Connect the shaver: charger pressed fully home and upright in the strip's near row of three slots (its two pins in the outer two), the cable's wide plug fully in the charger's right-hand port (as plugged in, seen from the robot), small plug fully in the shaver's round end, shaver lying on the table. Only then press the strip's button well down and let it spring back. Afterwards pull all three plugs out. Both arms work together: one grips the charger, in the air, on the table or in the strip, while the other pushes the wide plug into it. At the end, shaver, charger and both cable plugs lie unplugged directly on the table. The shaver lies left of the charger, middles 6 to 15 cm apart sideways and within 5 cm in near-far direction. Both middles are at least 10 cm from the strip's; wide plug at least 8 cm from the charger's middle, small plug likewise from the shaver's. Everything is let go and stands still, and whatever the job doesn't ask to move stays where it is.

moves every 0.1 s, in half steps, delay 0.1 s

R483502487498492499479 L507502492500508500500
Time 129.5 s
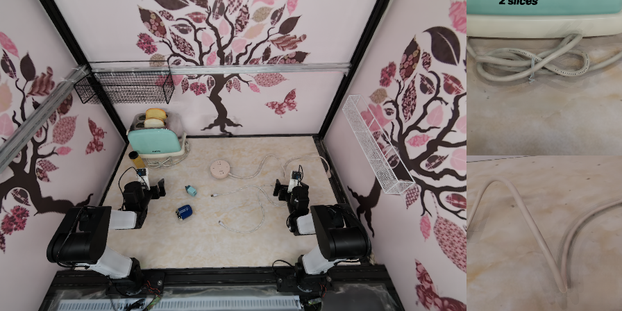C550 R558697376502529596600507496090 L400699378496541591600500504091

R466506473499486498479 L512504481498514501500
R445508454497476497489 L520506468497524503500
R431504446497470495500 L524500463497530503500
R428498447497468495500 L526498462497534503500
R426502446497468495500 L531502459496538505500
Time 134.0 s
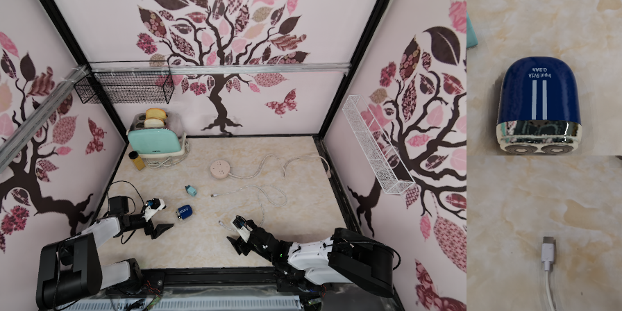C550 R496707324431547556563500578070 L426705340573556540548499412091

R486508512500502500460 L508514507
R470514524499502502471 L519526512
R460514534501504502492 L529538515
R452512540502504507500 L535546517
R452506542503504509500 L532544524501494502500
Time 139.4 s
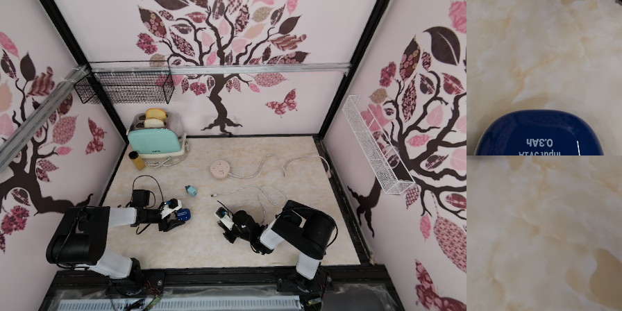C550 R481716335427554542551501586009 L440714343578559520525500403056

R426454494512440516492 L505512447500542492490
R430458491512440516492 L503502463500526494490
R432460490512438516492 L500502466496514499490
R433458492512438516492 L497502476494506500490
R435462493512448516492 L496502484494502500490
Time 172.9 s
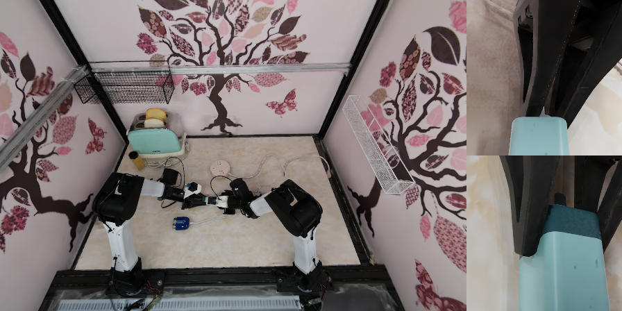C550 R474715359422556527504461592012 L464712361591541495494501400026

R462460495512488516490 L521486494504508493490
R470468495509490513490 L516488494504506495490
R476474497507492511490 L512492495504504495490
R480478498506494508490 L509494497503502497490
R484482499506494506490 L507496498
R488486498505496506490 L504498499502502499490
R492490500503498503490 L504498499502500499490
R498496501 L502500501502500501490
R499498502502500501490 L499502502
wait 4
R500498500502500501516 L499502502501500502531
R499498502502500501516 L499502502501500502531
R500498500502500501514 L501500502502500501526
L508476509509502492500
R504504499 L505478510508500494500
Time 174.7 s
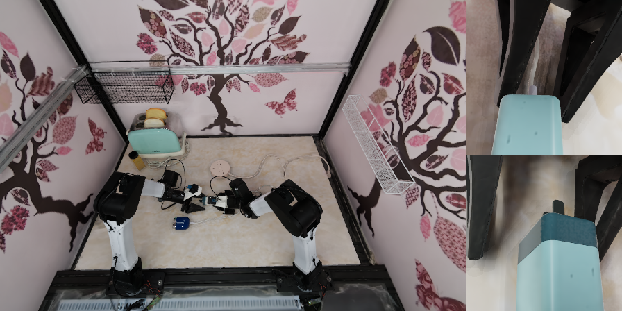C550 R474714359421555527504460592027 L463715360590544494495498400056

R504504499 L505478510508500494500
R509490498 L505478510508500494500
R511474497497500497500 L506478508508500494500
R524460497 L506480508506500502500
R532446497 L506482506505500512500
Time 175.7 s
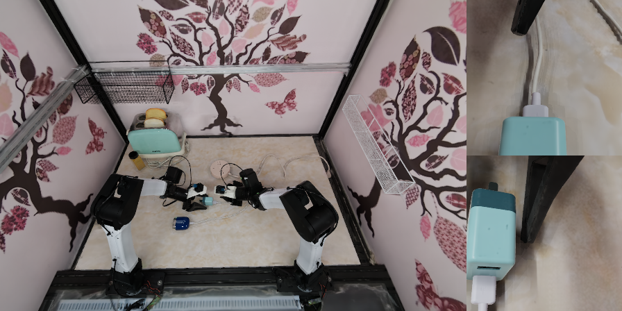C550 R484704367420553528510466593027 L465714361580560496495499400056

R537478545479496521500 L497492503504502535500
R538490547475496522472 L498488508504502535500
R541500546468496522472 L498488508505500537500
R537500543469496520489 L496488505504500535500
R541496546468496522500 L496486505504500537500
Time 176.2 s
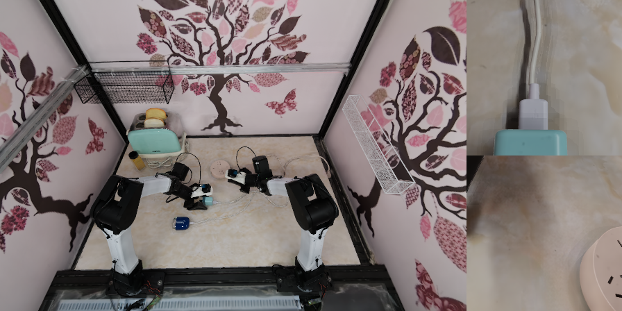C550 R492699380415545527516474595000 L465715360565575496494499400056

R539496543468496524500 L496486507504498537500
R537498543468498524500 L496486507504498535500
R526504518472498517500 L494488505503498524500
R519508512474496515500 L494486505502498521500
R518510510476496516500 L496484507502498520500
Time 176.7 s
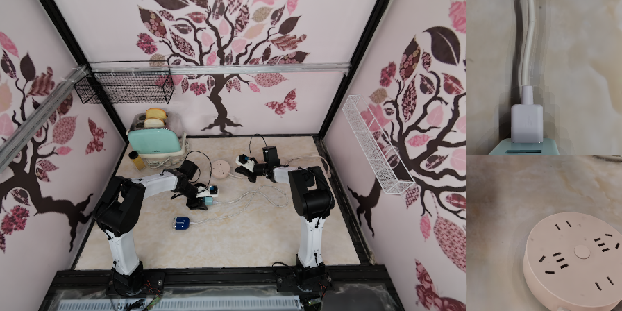C550 R499697392411538524520486597000 L465715360548588496494499400056

R519510518477498514500 L501482511502498520500
R526512518478500512500 L503484509501500517500
R519510512480498511500 L500488506500498515500
R515508507482498511500 L497494503498498512500
R513512504483498509500 L498498501498498512500
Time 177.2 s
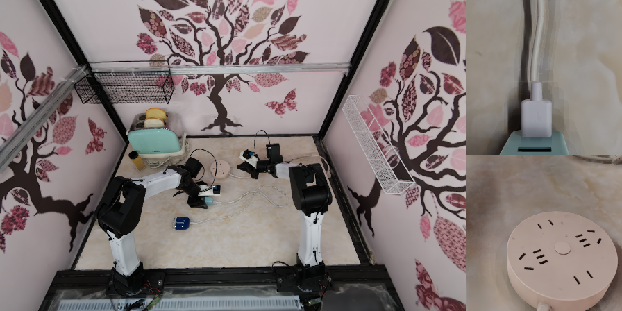C550 R502697397409534522521493597000 L465713361538593498494500400056

R511512499485498508500 L499498502499500523500
R509510498488498507500 L503496505500500535500
R506508494488498505500 L505498506501500546500
R506508495488498505500 L496504499498498554500
R506508495489498503500 L485510493497494560500
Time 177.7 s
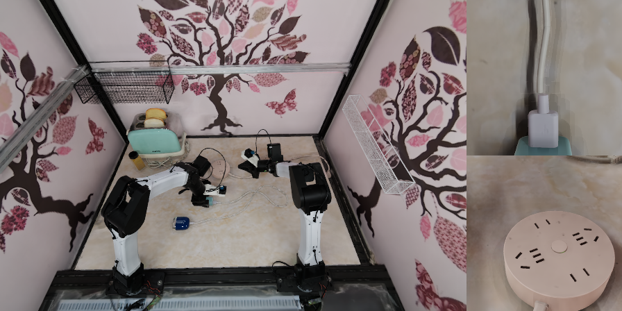C550 R503698397408533521521496598000 L468712362519598501493502400056

R507508496491498503500 L479508494496494561500
R506510494491498503500 L476506495496492561500
R504508495493498502500 L475504494496494561500
R501504496 L471502491495494563500
L472502487495494563500
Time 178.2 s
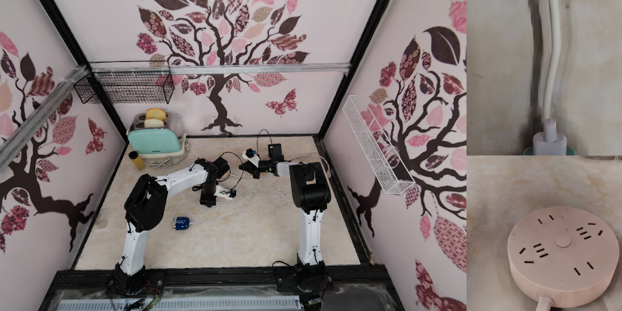C550 R504699397407532519520501598000 L469712362488599502494501400056

L471500487496494549500
L469500486494494534500
L469496486494496521500
L476496495496496513500
L484500497495498509500
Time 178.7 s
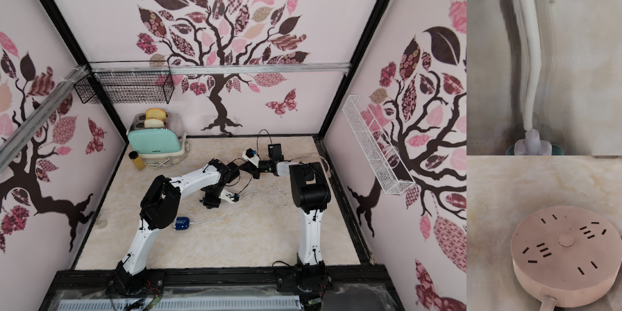C550 R503699397407532518520502598000 L468713361468595502495500400056

L488502498496498507500
L490502499496498505500
L492504498
L494504498
L496502501
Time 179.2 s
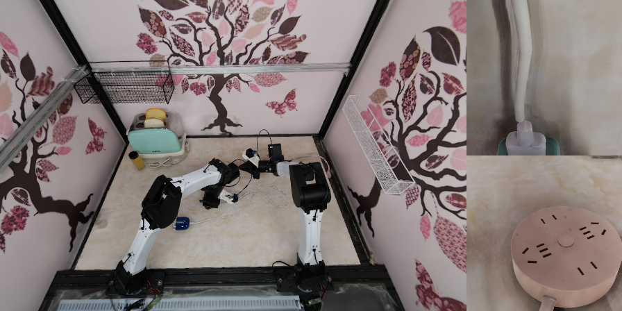C550 R503699397407532518520502598000 L467713360465594500495498400056

hold
hold
hold
hold
hold
L502500501500502500460
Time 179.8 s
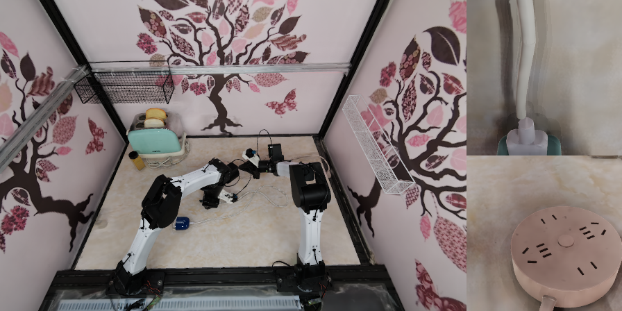C550 R503699397407532518520501598000 L466713360465593500496498400056

L502500501500502500460
L502500501500502500462
L502500501500502500475
L502500501500502500475
L502500501500502500475
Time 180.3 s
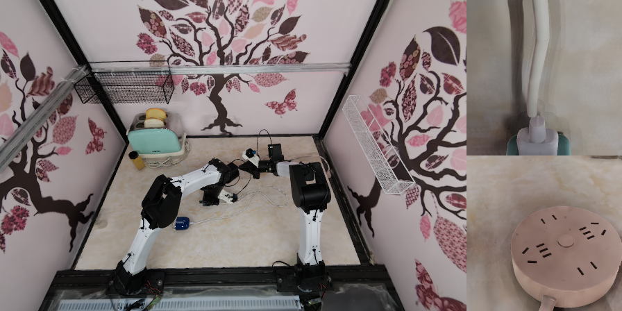C550 R503699397407532518520501598000 L466713360464593500496498400026

L503490503500500492490
L505480506501498484490
L508458509504496468490
L511438514506494454490
L516422522509492444490
L527416527513494437490
L536430534511496436490
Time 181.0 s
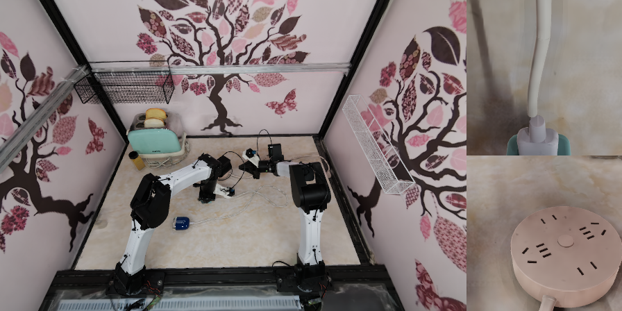C550 R503699397407532518520501598000 L465705363484599500502500400026

L538446534509498436490
L542458546509498436490
L543464551511498435490
L548460556514498433490
L551454559516498432490
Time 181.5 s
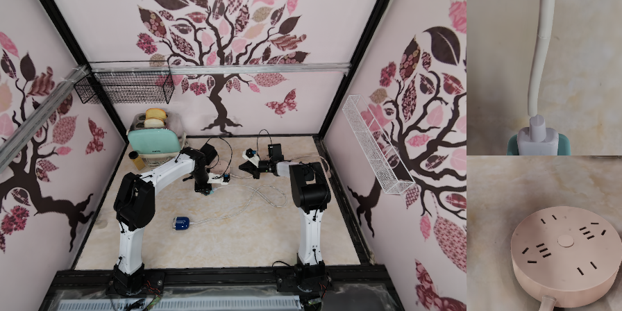C550 R503699397407532518520501598000 L466702370512599501508500400026

L554446562519498431490
L554442564520498429490
L552438564520500429490
L553434566522498427490
L553434566522498427490
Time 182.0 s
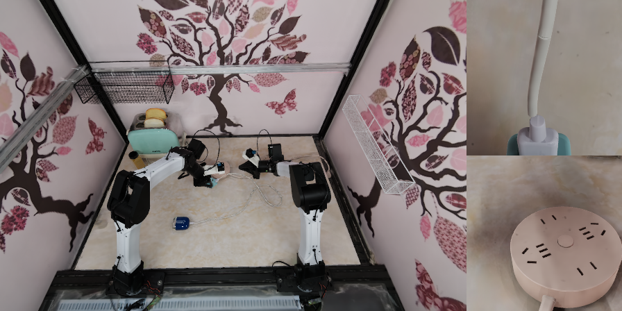C550 R503699397407532518520501598000 L470701381546588507515500401026

L552436564520498429490
L551434566520498429490
L549438567518498428490
L547450564515498429490
L543460559514498433490
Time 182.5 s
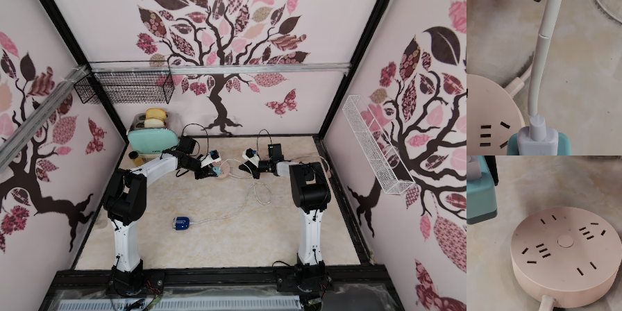C550 R503699397407532518520501598000 L475696393573566517521501402026

L535460542514500446490
L532464533514502454490
L527466527515504463490
L522474525514504467490
L515484519513504472490
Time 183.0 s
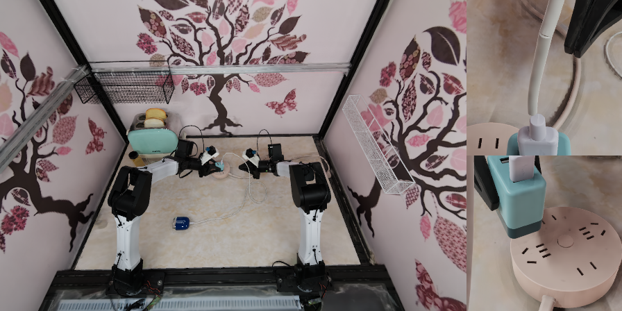C550 R503699397407532518520501598000 L479697399585549521525498403026

L512486516512504474490
L511484514513504477490
L511482514513504477490
L511482512513506479490
L508478509512506483490
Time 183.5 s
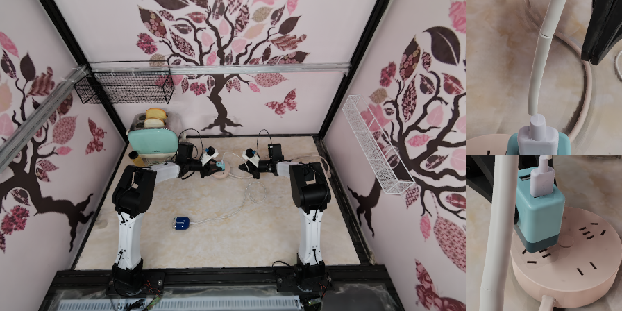C550 R503699397407532518520501598000 L480699401588543522526497403026

L507476504510506486490
L506472502512506489490
L504472501512506489490
L504474501512506489490
L504474499509506490490
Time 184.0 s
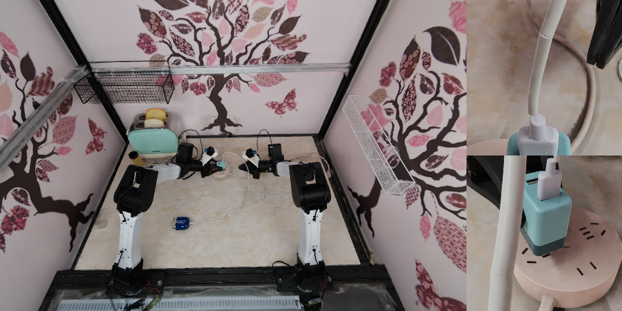C550 R503699397407532518520501598000 L480699402589539522525497403026

L504478501509504492490
L502484501506502494490
L502488501506502495490
L500492500
L499492502
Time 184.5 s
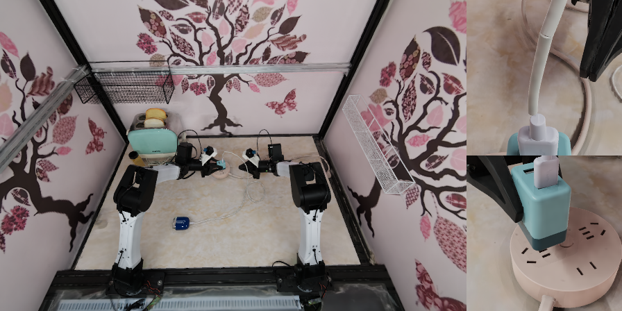C550 R503699397407532519520501598000 L481697402591535522523499403026

L499496502
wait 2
L498504501
L498508501
L495514503502498501490
L495520503
L496520501
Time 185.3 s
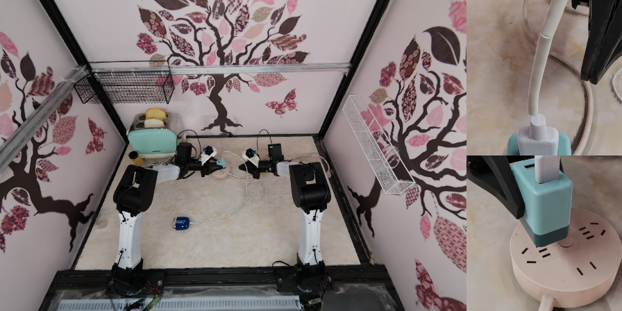C550 R503699397407532519520501598000 L480697402591534522523500403026

L498518501
L498518501
L498518501
L498520499
L498518499
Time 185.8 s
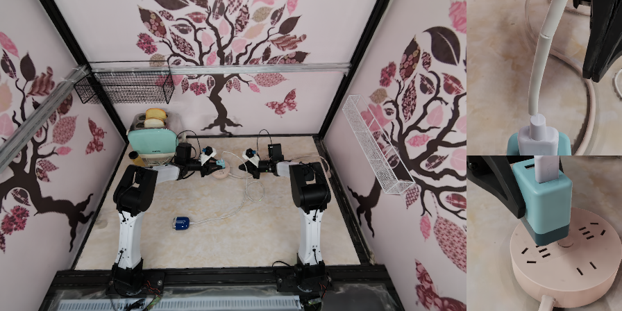C550 R503699397407532519520501598000 L480698402591534523524501403026

L500514500
L499506502
hold
hold
hold
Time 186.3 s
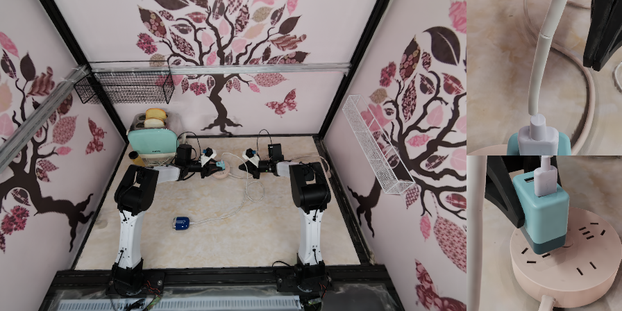C550 R503699397407532519520501598000 L480700402591535522524500403026

L501502502
L501508502
L501512502
L501516502
L501512502
L501506502
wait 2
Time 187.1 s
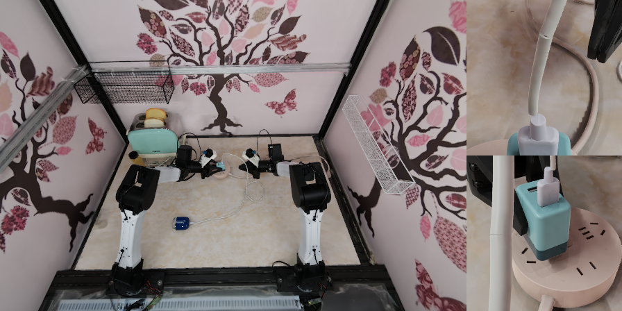C550 R503699397407532519520501598000 L480702402591535523524500403026

hold
L497524495495498503490
L494548492490496505490
L491570487483494509490
L490584484478494510490
L487598479470492516490
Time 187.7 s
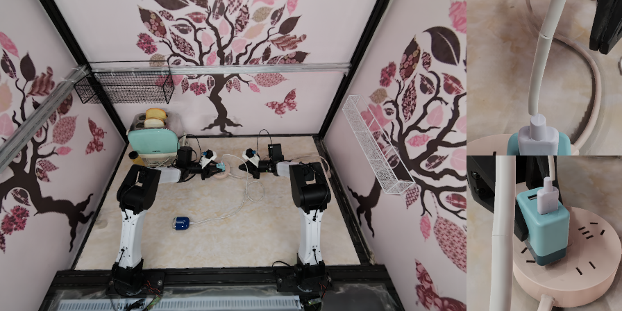C550 R503699397407532519520501598000 L480703402591535523524501403026

L485614474465492521490
L484610476465490519490
L484600476468490515490
L485598474468490515490
L485600474468490515490
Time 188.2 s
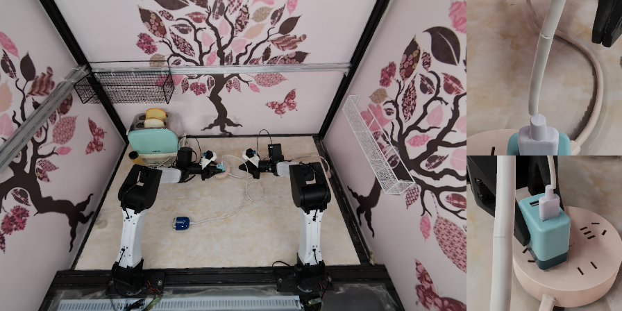C550 R503699397407532519520501598000 L480705402591534523524501403026

L489574480476492511490
L494546486485496508490
L498522491493498504490
L501498496500500500490
hold
hold
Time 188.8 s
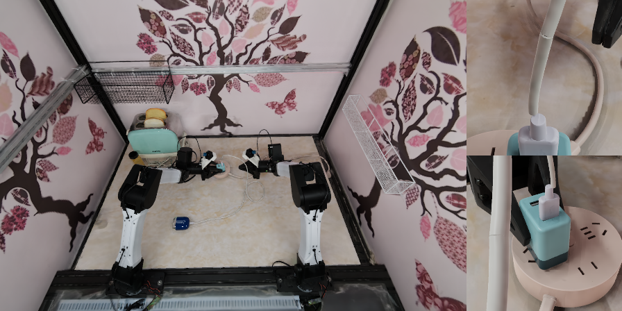C550 R503699397407532519520501598000 L480705402591534523524501403026

hold
hold
hold
hold
hold
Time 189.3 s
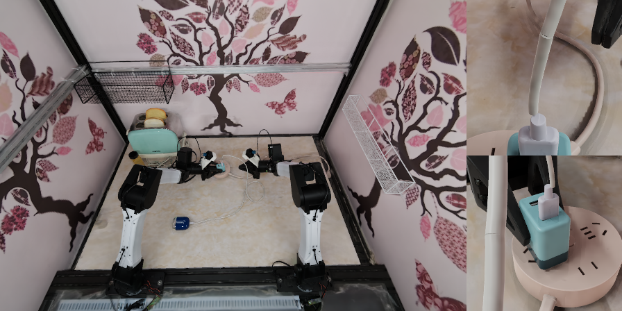C550 R503699397407532519520501598000 L480705402591533523524502403026

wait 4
L501502498498498501521
L501502498498498501521
L501502498498498501518
L504488501
L505480506505504497500
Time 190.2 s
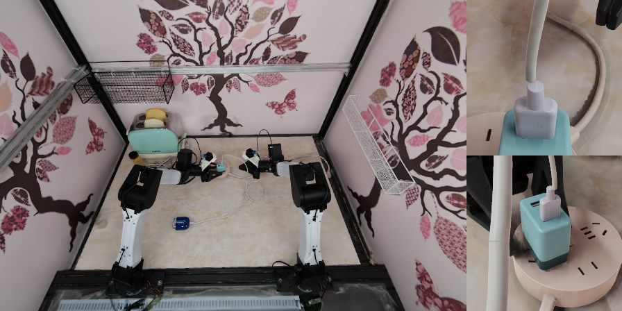C550 R503699397407532519520501598000 L479708402590536524526499404046

L505480506505504497500
L505480504501504502500
L508480502500504506500
L506484500493506515500
L507486498489506524500
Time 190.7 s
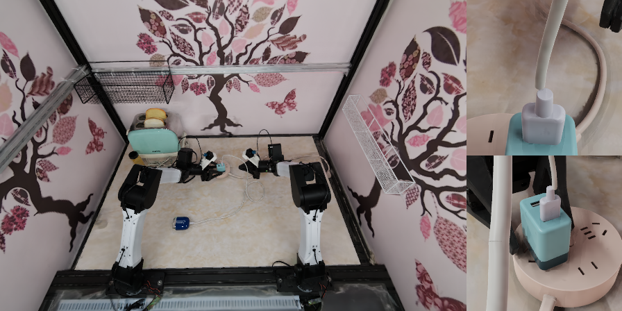C550 R503699397407532519520501598000 L479707402590538523526497403046

L508488494485508529500
L507494490484508533500
L503502484486506525500
L497510482490504518500
L495516482492502512500
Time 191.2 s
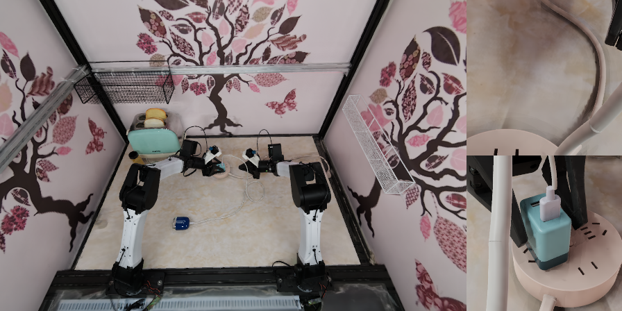C550 R503699397407532519520501598000 L481704403584551517524493403046

L497508489498502508500
L499500496
L501496496
L502494499
L504492501
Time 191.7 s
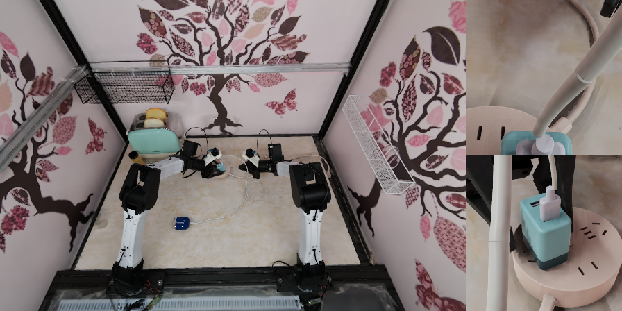C550 R503699397407532519520501598000 L480707401582556515524491403046

L504492501
L501490502
L501490504
L501492504
L501494502
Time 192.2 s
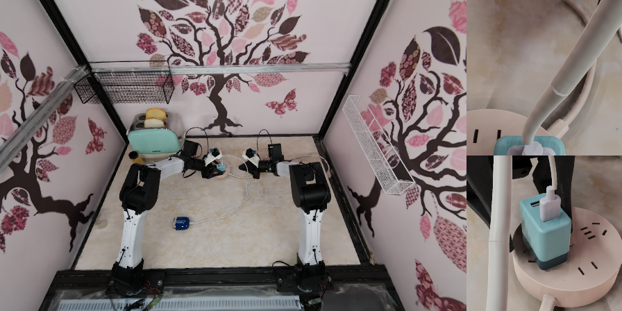C550 R503699397407532519520501598000 L480706401582556515523492403046

L499498502
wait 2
L500506500
L502512501499500498500
L502516501
L502520501
L499526498496500499500
L498534493491500502500
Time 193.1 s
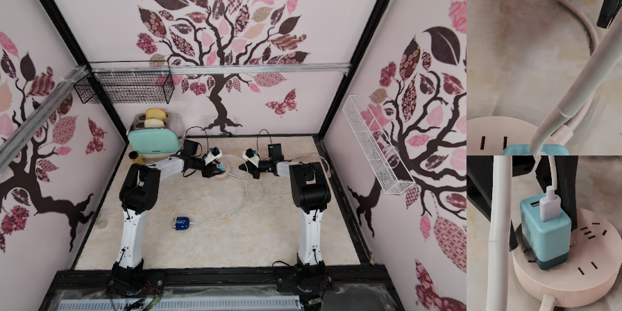C550 R503699397407532519520501598000 L481705402582555516523494403046

L497536491491500502500
L495540490489500503500
L495546488486498504500
L495546488486498504500
L495544490489498503500
L495544490489500503500
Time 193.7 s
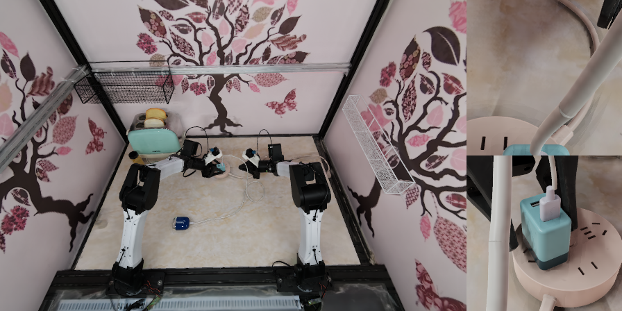C550 R503699397407532519520501598000 L480705402582555516523494403046

L495544490489500503500
L495544490489498503500
L495544490489498503500
L495544490489498503500
L495540490489500503500
L496532493491500502500
L498520493493500502500
L498520493493500502500
L496520493493498502500
